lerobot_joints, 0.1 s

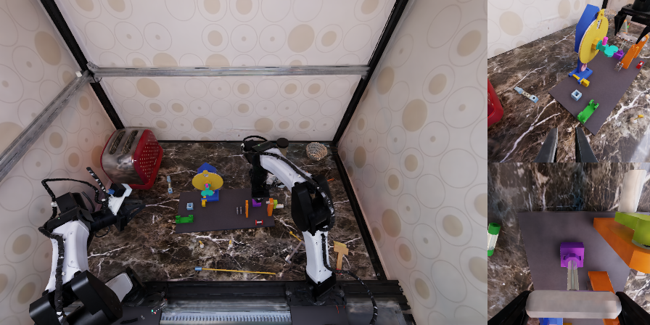R joints 27 119 103 -73 0 114, 356 -119 111, -1 1 -100, -100 -7 1, 80. L joints 35 60 44 -54 60 68, 242 302 208, 65 -61 -45, -68 -73 0, 18. Camera -127 -56 885, 64 -1 -77, -1 -100 0
{"right_j1.pos": 27.2, "right_j2.pos": 118.9, "right_j3.pos": 103.0, "right_j4.pos": -73.5, "right_j5.pos": 0.1, "right_j6.pos": 113.9, "right_grip.pos": 83, "left_j1.pos": 35.3, "left_j2.pos": 60.4, "left_j3.pos": 43.9, "left_j4.pos": -54.2, "left_j5.pos": 60.3, "left_j6.pos": 68.1, "left_grip.pos": 19}

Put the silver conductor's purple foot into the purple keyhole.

{"right_j1.pos": 27.3, "right_j2.pos": 119.5, "right_j3.pos": 103.2, "right_j4.pos": -73.5, "right_j5.pos": 0.2, "right_j6.pos": 113.5, "right_grip.pos": 70, "left_j1.pos": 35.3, "left_j2.pos": 60.4, "left_j3.pos": 43.9, "left_j4.pos": -54.2, "left_j5.pos": 60.3, "left_j6.pos": 68.1, "left_grip.pos": 19}
